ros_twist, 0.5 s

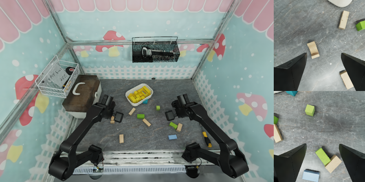R 249 -232 152, 41 11 -91, 26 -97 0, 60. L 248 211 153, 39 -14 -91, -34 -94 0, 60. Camera -124 53 887, 62 -2 -78, -2 -100 1

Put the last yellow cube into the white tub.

finished: true
